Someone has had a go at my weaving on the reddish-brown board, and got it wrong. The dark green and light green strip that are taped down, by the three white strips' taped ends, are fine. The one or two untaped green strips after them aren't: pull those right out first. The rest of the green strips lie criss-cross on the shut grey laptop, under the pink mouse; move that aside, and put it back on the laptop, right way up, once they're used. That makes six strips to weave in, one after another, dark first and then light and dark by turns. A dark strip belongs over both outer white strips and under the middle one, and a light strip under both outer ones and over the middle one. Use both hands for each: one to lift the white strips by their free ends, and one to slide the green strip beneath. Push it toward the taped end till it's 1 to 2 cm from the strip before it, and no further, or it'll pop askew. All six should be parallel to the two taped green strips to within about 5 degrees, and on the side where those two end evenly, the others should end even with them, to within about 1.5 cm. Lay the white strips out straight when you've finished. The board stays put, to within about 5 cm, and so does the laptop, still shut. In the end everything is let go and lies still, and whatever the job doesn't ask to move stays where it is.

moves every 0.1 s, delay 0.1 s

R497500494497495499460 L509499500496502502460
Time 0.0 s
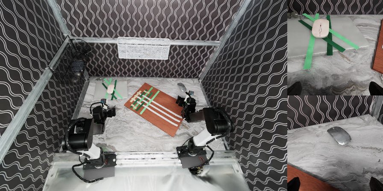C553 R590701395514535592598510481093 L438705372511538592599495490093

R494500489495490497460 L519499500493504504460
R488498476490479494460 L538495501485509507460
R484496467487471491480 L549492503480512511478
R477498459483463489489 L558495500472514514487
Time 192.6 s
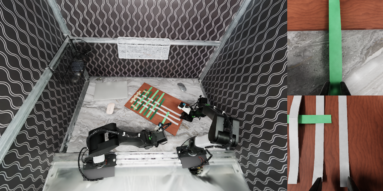C553 R581714359453583528555503584034 L528717318529584546584500446014

R504510509503498501500
R503508508503499501500
R501508505
R501505502
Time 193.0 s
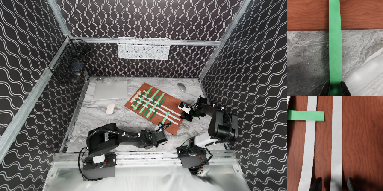C553 R582717361452583529553501585034 L528717318529584546584500446014

R500503501
hold
hold
R500501498
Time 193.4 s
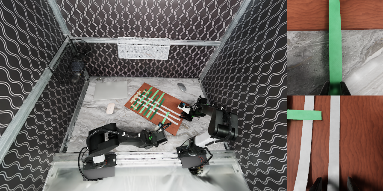C553 R582718362452583530553500585034 L528717318529584546584500446014

R500502498
R500501498
R500501498
hold
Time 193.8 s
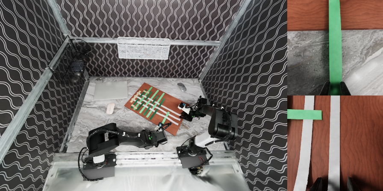C553 R582718362451582530553501585034 L528717318529584546584500446014

hold
hold
hold
R500500500500500500476
R500500500500500499476
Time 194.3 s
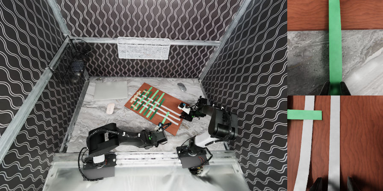C553 R582718362451582530553501585029 L528717318529584546584500446014

R500500500500500499487
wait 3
R500500500500501500506
hold
R500491501
R499483501
R497471503
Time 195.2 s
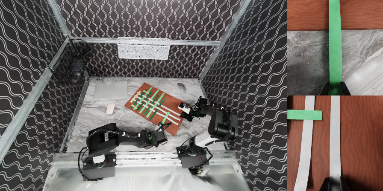C553 R582718362451582530553501585014 L528717318529584546584500446014

R495461505
R494463506 L505500508498500502500
R495469505 L511500516496500503500
R497482502 L519500526494500504500
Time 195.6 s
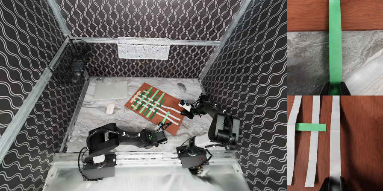C553 R580709363451582530553500585014 L528716320529584546585500447014

R499489502 L522502529491501506500
R500492503 L522504529490503508500
R500492503 L521505527488504509500
R500492503 L518507525488504510500
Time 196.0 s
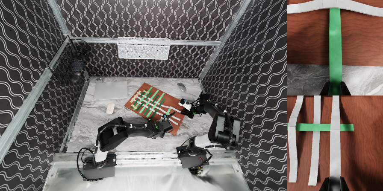C553 R580707363451582530554502584014 L537714333526586543586499450014

R500492504 L515508524487504510500
R500493503 L504510521485503511500
R501495503 L494512519484503512500
R502497502 L483513517483502513500
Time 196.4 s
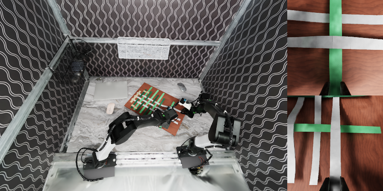C553 R580705363451582529553502585014 L544713345522591536587499450014

R502499502 L477514514483501513500
R502499502 L476514511485502511500
R501499502 L477513509487503509500
R501499502 L481512507490504507500
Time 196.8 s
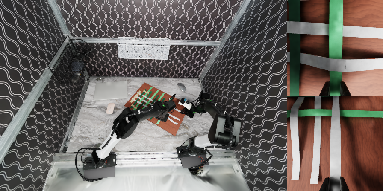C553 R580705363451582529554502584014 L539715355514596526588500452014

R501500502 L486510508492504505500
L491510507493504504500
L494510506494504503500
L496509501495504502500
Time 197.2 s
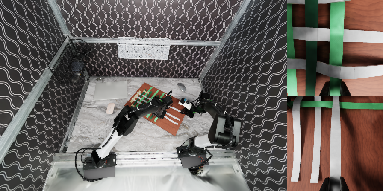C553 R580705363451582529554502584014 L535716360511597521587501451014

L497508496495504502500
L498507494496503502500
L498507494496502502500
L498507494496502501500
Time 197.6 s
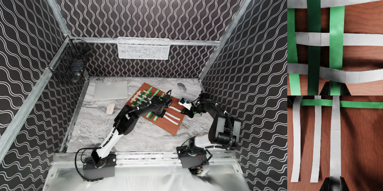C553 R580705363451582529554502584014 L534716361511597520586501450014

L498507494496502501500
L499506494497501501500
L498506496497501501500
L499504497
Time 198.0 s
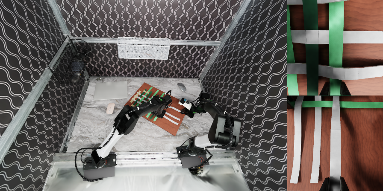C553 R580705363451582529554502584014 L534717360511598518586500449014

L499502498
L500500500
hold
hold
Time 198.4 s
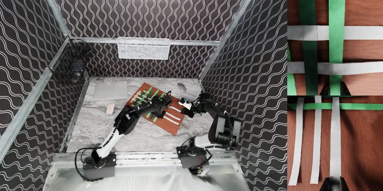C553 R580705363451582530554501584014 L534718359510598516585500448014

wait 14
R503508499
R505517498499499500500
R506525497
R506532494
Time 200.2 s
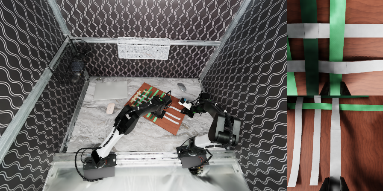C553 R580707364451582530554501584014 L534718359510598516586500448014

R505528494 L501499500
R503524496
R501518497
R500515497
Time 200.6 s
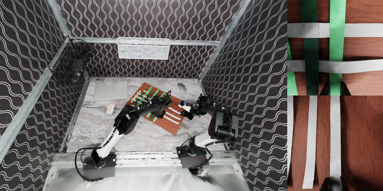C553 R582714363452583529554502584014 L534718359510598516586500448014

R500510496
R500507496
R500505495
R499505495
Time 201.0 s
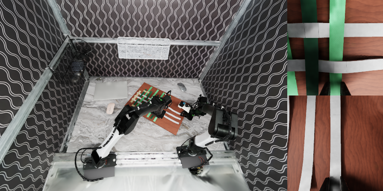C553 R582716363452583529553501585014 L534718360511598516586499448014

R499505494
R499506494
R498505494
R498503495
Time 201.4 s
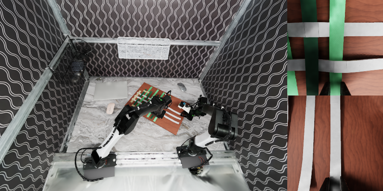C553 R583717363452582530553500585014 L534718360511598516586499448014

R497502496
R497501496
R497501496
R497501496
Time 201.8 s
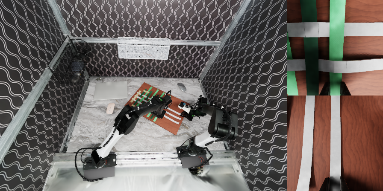C553 R583717363452582530553500585014 L534718360510598516586499448014

R497501496
R497500496
R497500497
R497500497
R498500497
R498500497
R498500497
R498500497
R498500497
R498500497
R499500498
R499500498
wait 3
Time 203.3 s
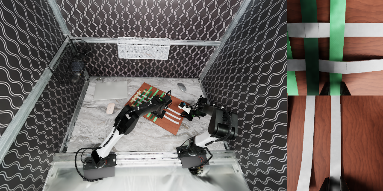C553 R583717363451582530553501585014 L534718359510598516586500448014

hold
hold
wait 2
R500500500501500499521 L500500500500500500514
R500500500501500499521 L500500500500500500510
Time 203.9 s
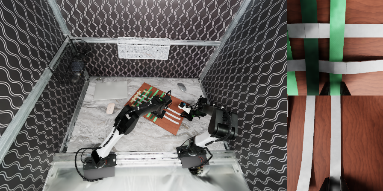C553 R582717362451582529553502585017 L534718359510598516586500448016

R501500502501500499513 L501500500500500500506
R503497508503500498500
R504496509504500498500
R504496509504500498500
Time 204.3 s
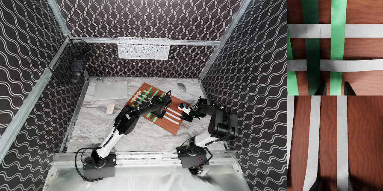C553 R582718360450583527553504585034 L534718360510598517586500448024

R503497508504500498500
R503497507503500498500 L500492499
R503497506 L499483499
R502490504 L495474500
R501484502 L490470499500499501500
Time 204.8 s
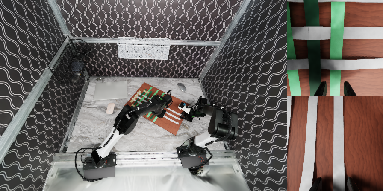C553 R582718362451582529553502585034 L535715360511598517586500448024

R500476500 L474475499502497500500
R499472496 L460477502504494499500
R498477493496500501500 L440476507507491497500
R498484491495501501500 L432473516512489494500
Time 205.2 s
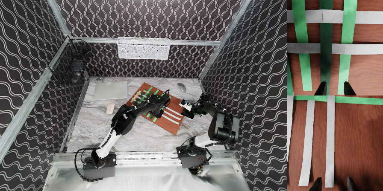C553 R583709365452581533553496585034 L526713358507599515587502451024

R497494489494501501500 L427474520515489492500
R497499490495500501500 L427477521516489491500
R498501492496500501500 L429480522517490491500
R499501495497500500500 L430482522517491492500
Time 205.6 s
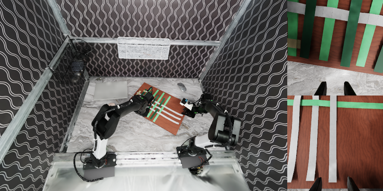C553 R583706364452582531553499585034 L500709359506597524593503464024

R500501496 L429486521517491493500
R500501497 L428488520517491494500
R500501497 L427492519517492494500
R500501498 L428494519517493494500
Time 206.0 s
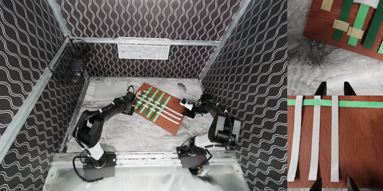C553 R583706363451582530553500585034 L473708362505593536598503478024

L433496518516494494500
L439497517516496494500
L452496516515498494500
L461495515514500495500
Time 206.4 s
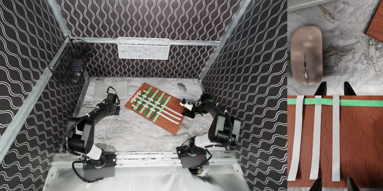C553 R583706363452582529553501585034 L447711364501589545600503493024

L476492514513502496500
L484491512512503496500
L495490508510504497500
L501490506508504497500
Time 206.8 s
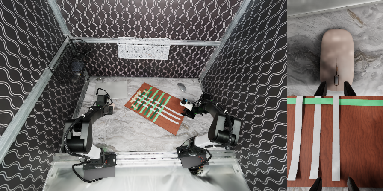C553 R583706362452583529553501585034 L436712367500586551600501497024

L504490504506504498500
L504490503506503498500
L504491503506502498500
L503491503505502498500
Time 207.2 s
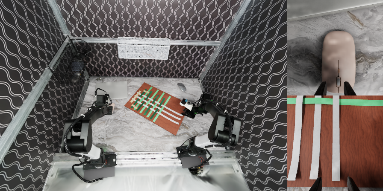C553 R583706362452583529553501585034 L436712367502585552600501495024

L503492503505502498500
L502495502503501499500
hold
hold
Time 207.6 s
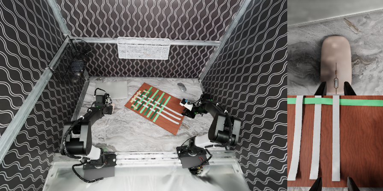C553 R583706362452583529553501585034 L437709368504583556600500494024

hold
hold
L499501499500500500540
L499501499500500500540
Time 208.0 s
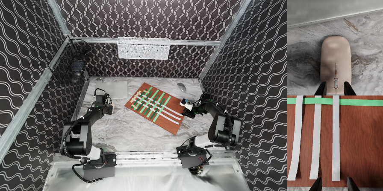C553 R583706362452583529553501585034 L437709368504583556600500494033

L500500500500500500540
L500499501500500500519
L500499501500500500510
hold
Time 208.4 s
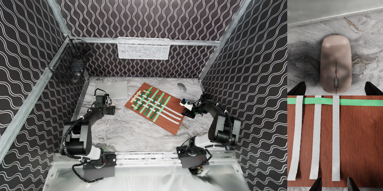C553 R583706362452583529553501585034 L437710368504583556600500494081

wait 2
L502506506
L504513512
L504520517
L505525519
L504520520
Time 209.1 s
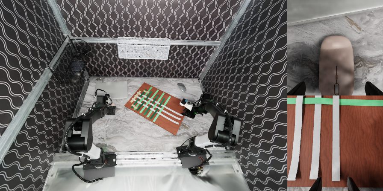C553 R583706362452583529553501585034 L437714369504584555600500494082

L504514520
L503510518503499500500
L502508516
L502506511
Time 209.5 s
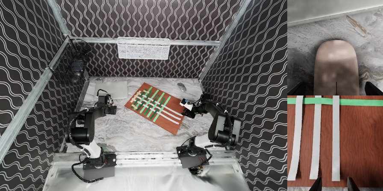C553 R583706362452583529553501585034 L437719373504583555600500493082

L502504508
L502503506
L502503505
L502504504
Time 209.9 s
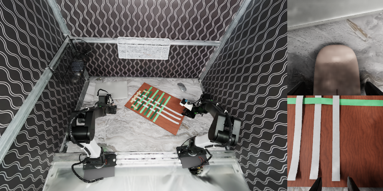C553 R583706362452583529553501585034 L437720375504582556600500493082

L501504503
L500503501
hold
hold
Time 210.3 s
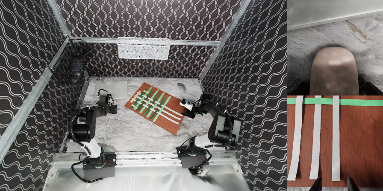C553 R583706362452583529553501585034 L438721376504583556600499493082

hold
hold
hold
hold
L500500500500500500465
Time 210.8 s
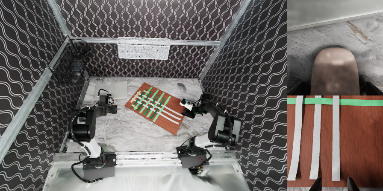C553 R583706362452583529553501585034 L438720376504583556600499494082

L500500500500500500465
L500500500500500500480
L501500499500501500492
L501500499500501500492
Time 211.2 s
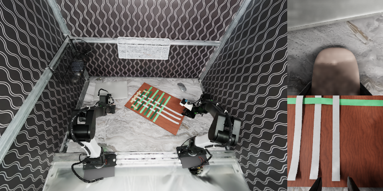C553 R583706362452583529553501585034 L438720376504583556600500494055

L501500499500501500492
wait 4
L500490499
L500480499
L500466501
L500453504
L499454515
L498464521
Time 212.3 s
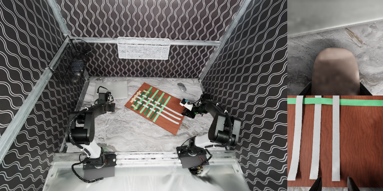C553 R583706363452583529553501585034 L438712377504583556600500494055

L496482536
L494496549496500500490
L493505561495500500490
L491505566496500500490
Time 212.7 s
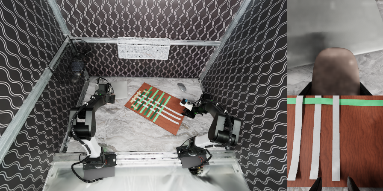C553 R583706363452583529553501585034 L437705392504581558600500493055

L490501563
L491499559
L492503543
L494508532497501499490
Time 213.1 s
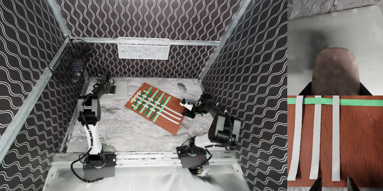C553 R583706363452583529553501585034 L435705415503581558600501494055

L495518514496501499490
L495525505496500499490
L495526499497500499490
L495522499
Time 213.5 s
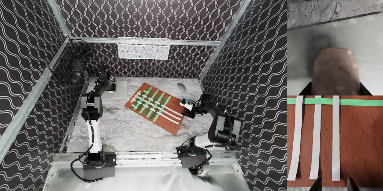C553 R583706363452583529553501585034 L434710421503583556600501494055

L495518500
L496516501
L496512501
L495509501
